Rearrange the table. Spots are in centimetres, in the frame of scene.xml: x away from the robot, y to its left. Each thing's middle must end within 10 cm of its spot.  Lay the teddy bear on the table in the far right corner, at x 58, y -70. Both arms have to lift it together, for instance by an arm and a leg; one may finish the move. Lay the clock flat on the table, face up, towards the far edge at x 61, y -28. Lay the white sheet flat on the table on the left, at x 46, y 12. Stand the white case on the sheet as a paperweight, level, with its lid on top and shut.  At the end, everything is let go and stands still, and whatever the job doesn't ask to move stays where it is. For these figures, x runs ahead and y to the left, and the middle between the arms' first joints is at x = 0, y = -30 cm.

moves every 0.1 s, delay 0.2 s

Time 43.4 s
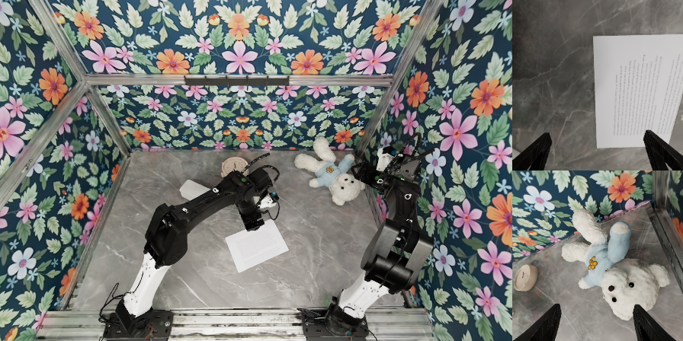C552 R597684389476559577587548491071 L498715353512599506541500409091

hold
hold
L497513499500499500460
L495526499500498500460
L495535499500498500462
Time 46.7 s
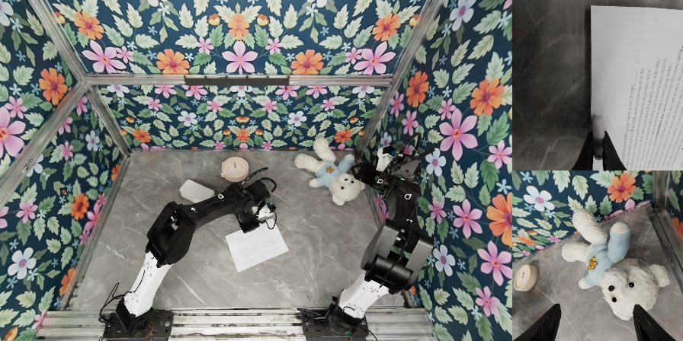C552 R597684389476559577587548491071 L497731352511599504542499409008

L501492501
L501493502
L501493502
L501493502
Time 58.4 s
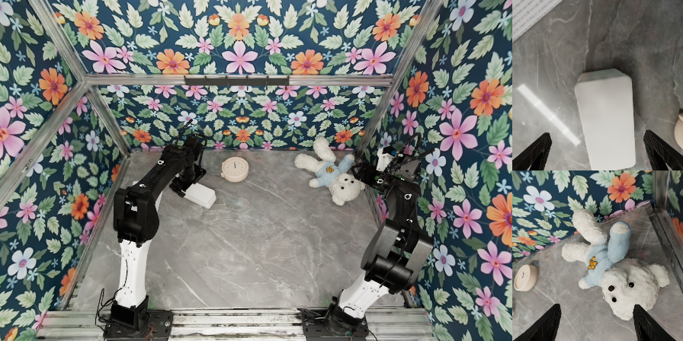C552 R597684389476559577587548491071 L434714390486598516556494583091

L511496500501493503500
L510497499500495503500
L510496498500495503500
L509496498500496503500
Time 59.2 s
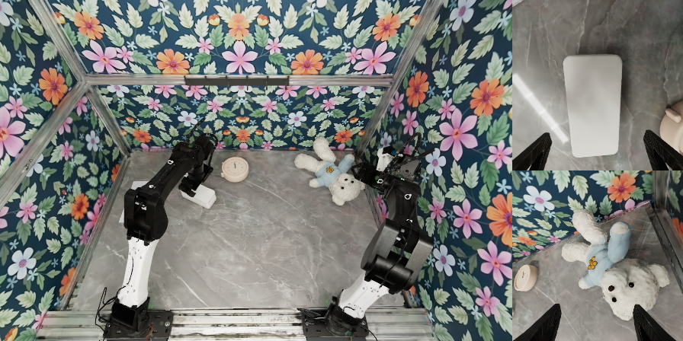C552 R597684389476559577587548491071 L441713391484597516544493589091

L501498498500500503500
L501498498500500503500
L501497498500500503500
L501497499501501503500
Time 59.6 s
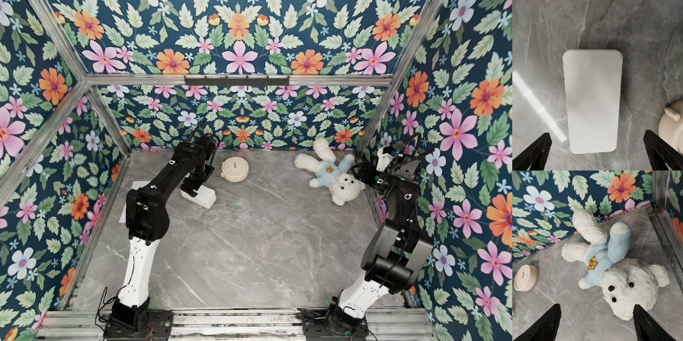C552 R597684389476559577587548491071 L442713391483597515543493590091

L501498499
hold
hold
hold
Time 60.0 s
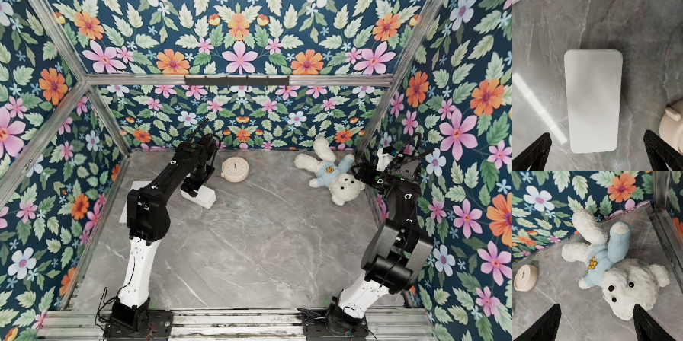C552 R597684389476559577587548491071 L443712390482597515543494590091

hold
hold
hold
L500497501
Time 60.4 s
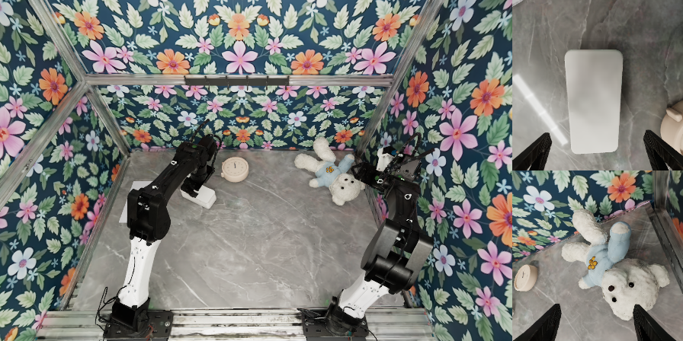C552 R597684389476559577587548491071 L443713390481597515543495590091

L500496502
L500496501
L500496501
L500496501
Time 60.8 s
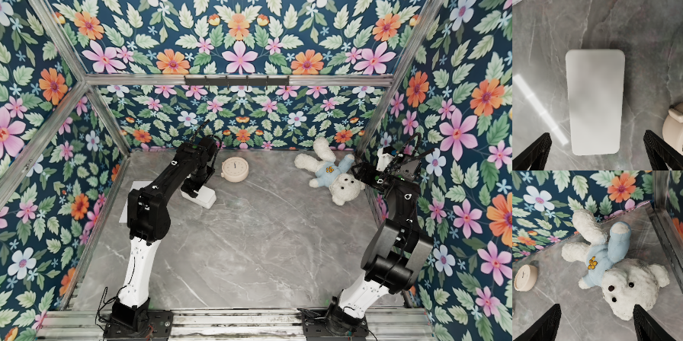C552 R597684389476559577587548491071 L442713390480597515543495590091

L500496501
L500496501
L499509501496500501500
L497522502492501502500
L495535503492501502500
L493553499490501502500
L490558496491500502500
L490554500494500501500
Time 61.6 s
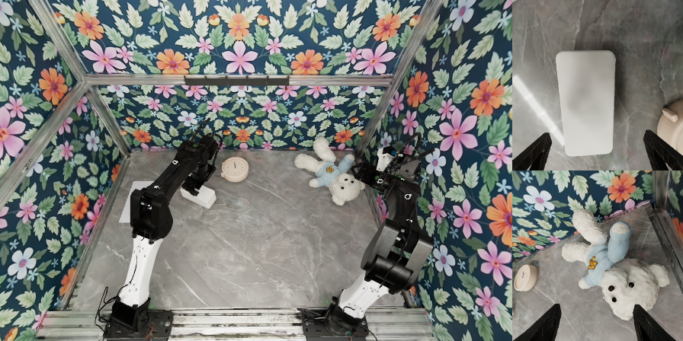C552 R597684389476559577587548491071 L443715392480597515545495589091

L493539503497499500500
L496528504
L498521503
L498520500496500500500
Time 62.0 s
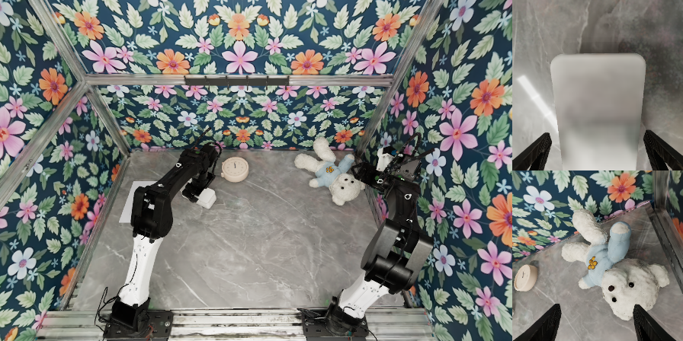C552 R597684389476559577587548491071 L441725391479597511545500589091

L497519498495500500500
L497519497495500500500
L497516498496500500500
L499509499
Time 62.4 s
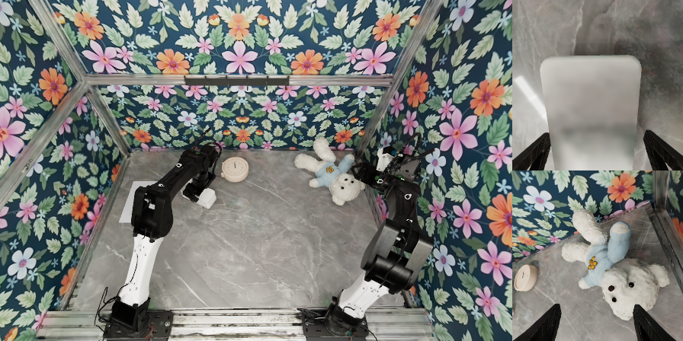C552 R597684389476559577587548491071 L441727392479597511545500589091

L501502500500500499460
L502499500500500499460
L501499500500500500460
L501499500500500500460
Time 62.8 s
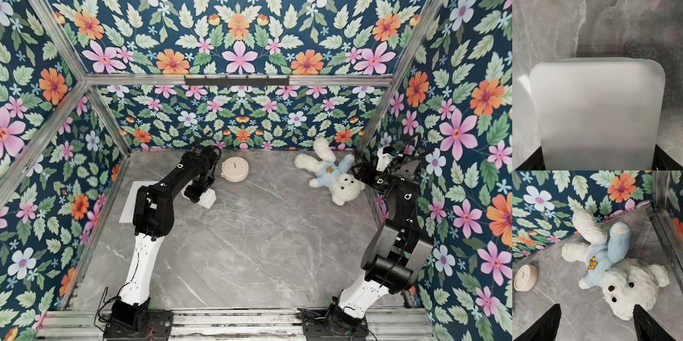C552 R597684389476559577587548491071 L440730391479597508545502589068

L501499500500500500460
L501499500500500500460
L501488500
L501477500
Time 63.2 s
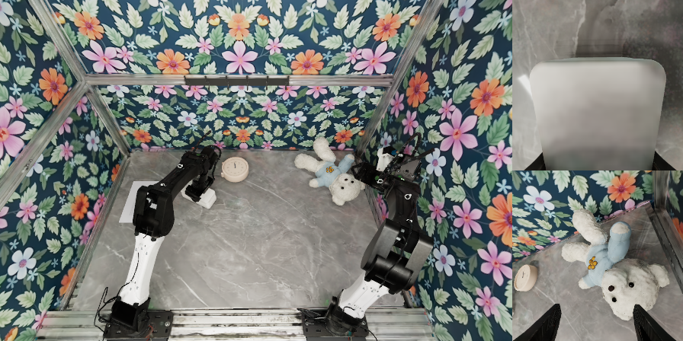C552 R597684389476559577587548491071 L440730391479597508545502589062

L500467500
L499462498
L498474494
L496489491496500502490
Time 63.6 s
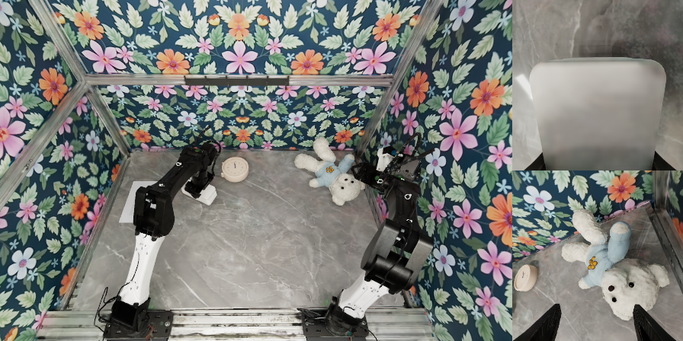C552 R597684389476559577587548491071 L441725393480598510545500589062

L496500489495500502490
L497502492497500502490
L498500496
L498500496
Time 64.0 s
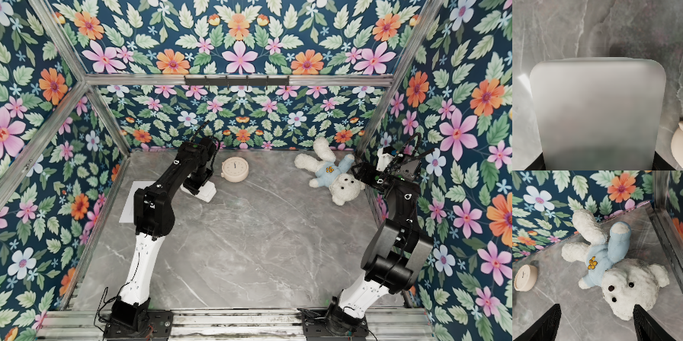C552 R597684389476559577587548491071 L441719392480598509545500589062

L498499497
L498499497
L499497499
L499497500
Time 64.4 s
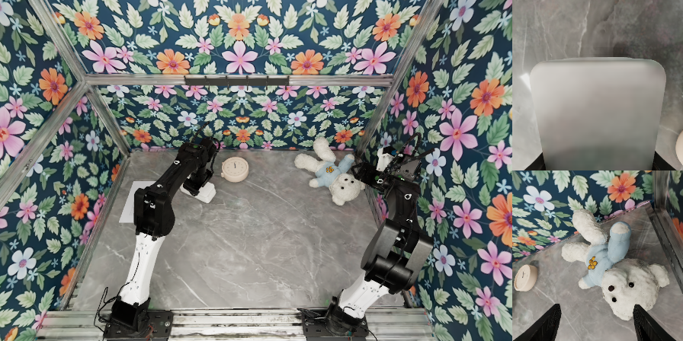C552 R597684389476559577587548491071 L441720392480598508545502589062

L499496501
L499496501
L499496501
L499496501
L499496501
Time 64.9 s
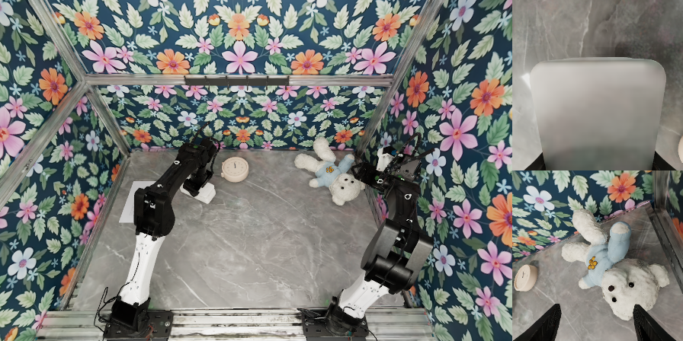C552 R597684389476559577587548491071 L440720391479598508545503589062

L500496500
L500496500
L487498499500504500490
L473499499500508500490
L462498500501515499490
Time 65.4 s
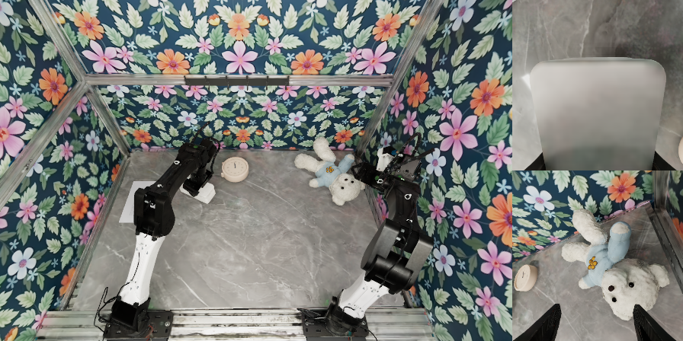C552 R597684389476559577587548491071 L440720391479597508545503589062

L457494507504521498490
L458491511506525497490
L464492514507529496490
L468494514506531496490
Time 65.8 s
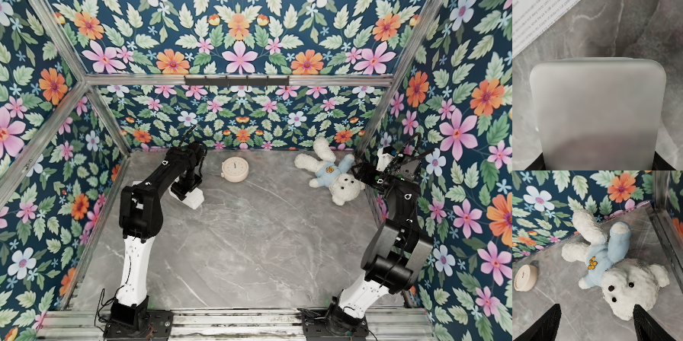C552 R597684389476559577587548491071 L427722386478597504555509583062

L469496513505532495490
L468497512505532496490
L467497511505533496490
L467496511505533496490
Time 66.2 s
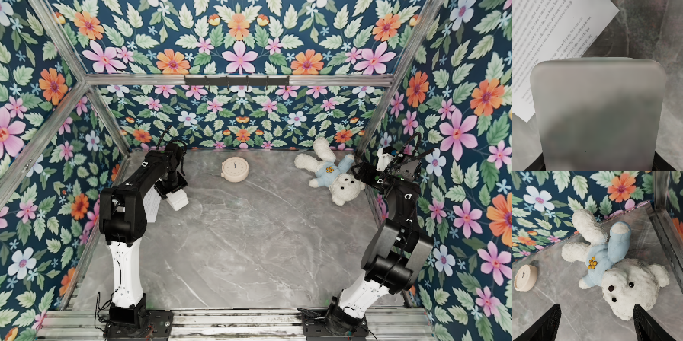C552 R597684389476559577587548491071 L414721386482598510574507567062

L467495512505533496490
L467496512506533496490
L467498511506533496490
L468500510506533496490
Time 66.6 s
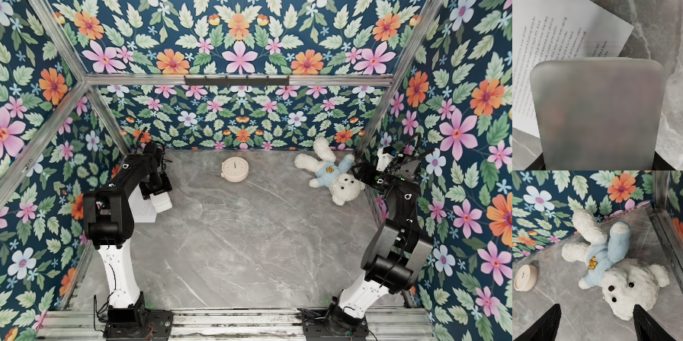C552 R597684389476559577587548491071 L401722384487598512589506545062

L471501511506532496490
L482501511506526496490
L487504511505521496490
L491507512505516496490
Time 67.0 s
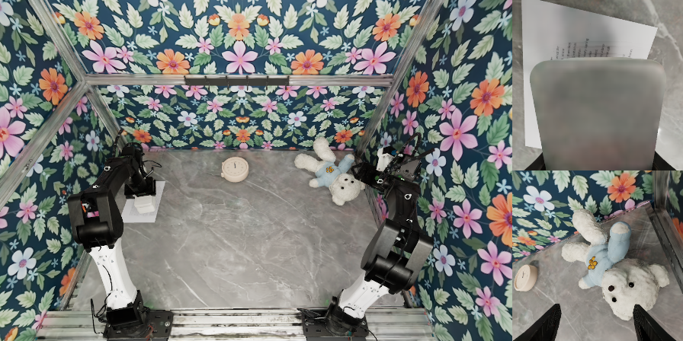C552 R597684389476559577587548491071 L388722383493599514598504521062

L491510512505513496490
L494510513505509496490
L494513512504506496490
L497517512504504496490
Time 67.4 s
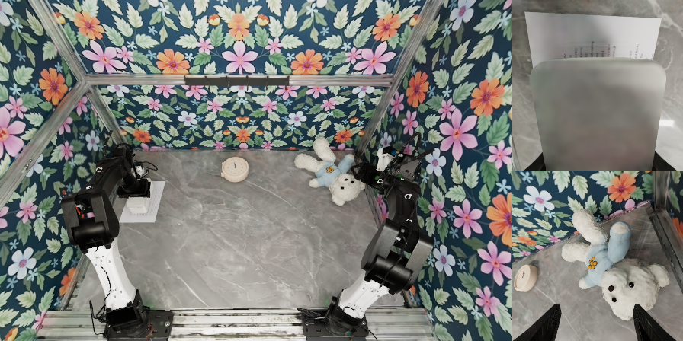C552 R597684389476559577587548491071 L384722383495599516600503507062

L498519511503504496490
L499520511503503496490
L500522509502502496490
L500523508502502495490
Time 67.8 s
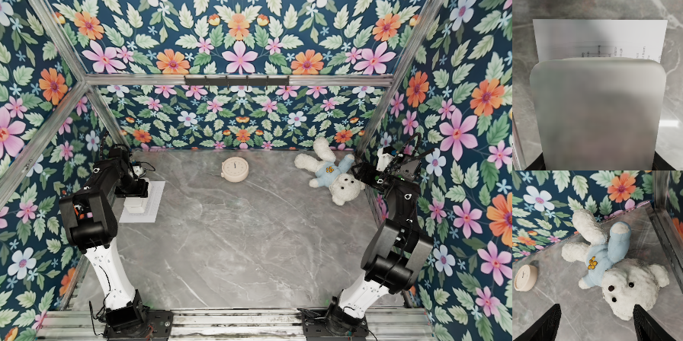C552 R597684389476559577587548491071 L381723383495598518600504504062

L501522508502502495490
L501519509502501495490
L502516509503501496490
L503514509503501496490
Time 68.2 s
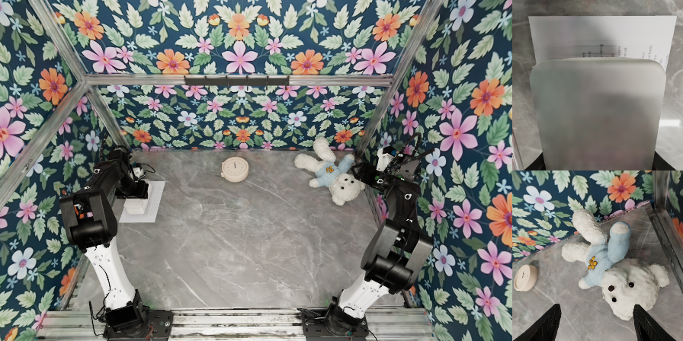C552 R597684389476559577587548491071 L381725383496598517600504503062

L503514509503501496490
L503512509503501496490
L503511508502501496490
L502508505501501497490
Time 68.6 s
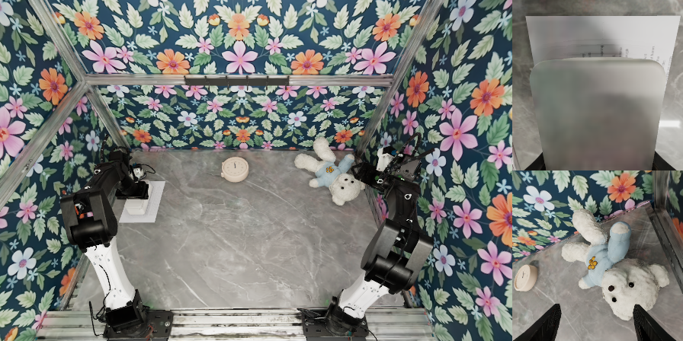C552 R597684389476559577587548491071 L381727384497598518600503503062

L501504502
L501501502
hold
hold
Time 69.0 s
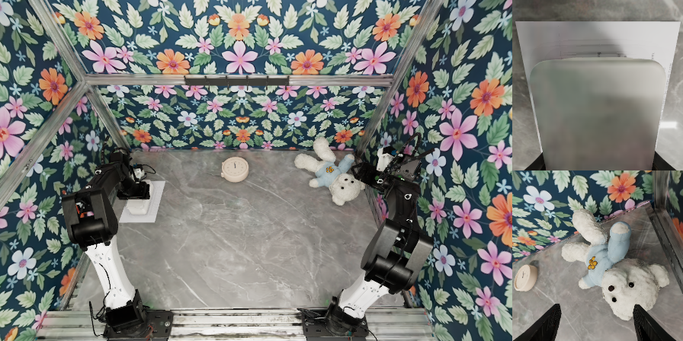C552 R597684389476559577587548491071 L381729385499598520600500503062

hold
hold
L501500500500500500530
L501500500500500500530
L501500500500500500526
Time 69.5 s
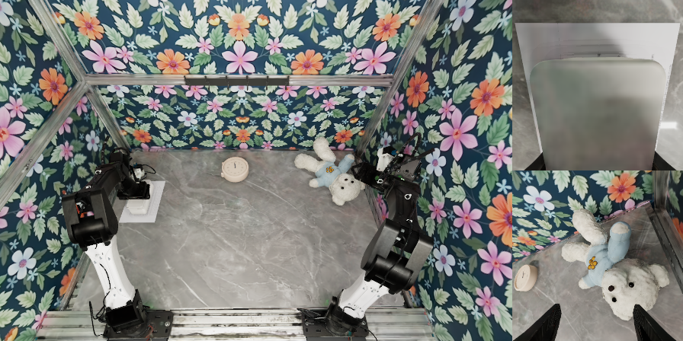C552 R597684389476559577587548491071 L381729385499598520600500503063

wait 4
L499487497
L499474494
L499462493
L499449494
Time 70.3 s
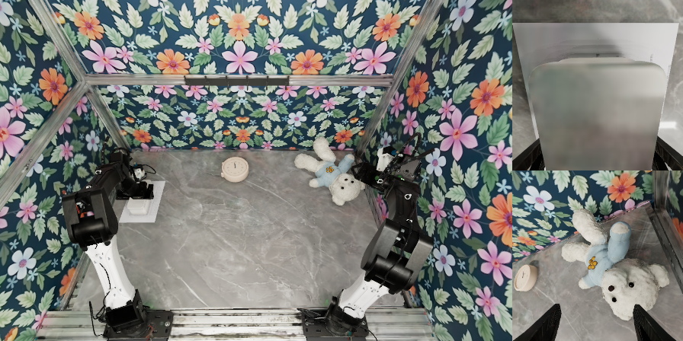C552 R597684389476559577587548491071 L381729385500598520600499503091

L498437496
L498431496503500501500
L498430496
L499433493
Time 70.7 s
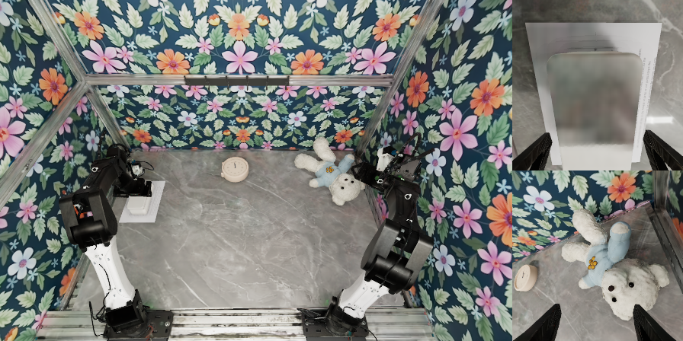C552 R597684389476559577587548491071 L382721385501598518600499502091

L500451490
L501470487
L501487485497499500500
L501489488
